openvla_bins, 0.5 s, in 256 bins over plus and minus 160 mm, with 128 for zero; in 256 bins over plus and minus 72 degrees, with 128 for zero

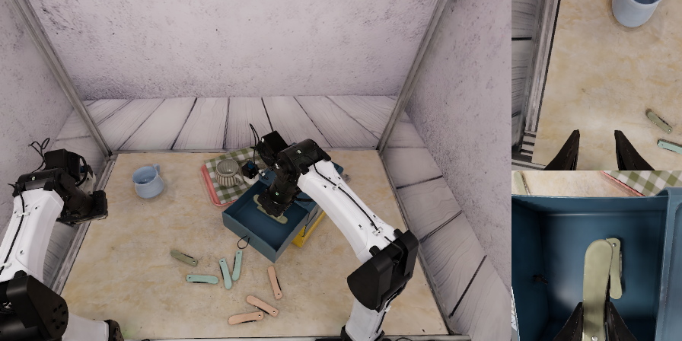R 44 98 770, -18 51 84, 65 -58 49, 23. L -435 121 803, -7 38 92, 97 -19 15, 32. Camera 890, -1 -66 -75

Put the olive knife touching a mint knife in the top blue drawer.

128 128 128 128 128 128 49 128 128 128 128 128 128 85
